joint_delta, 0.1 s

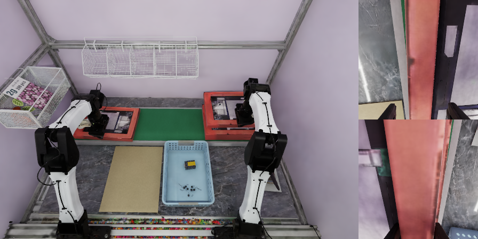R joints -8 127 127 -81 -2 81, 461 -358 151, 16 0 -99, -99 -2 -16, 31. L joints 0 123 106 -68 -6 -87, 441 324 86, 9 9 -99, 100 -5 8, 57. Camera -108 -61 873, 63 0 -78, 0 -100 1

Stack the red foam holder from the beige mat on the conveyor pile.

R495509455541505504469 L506511467546501506501
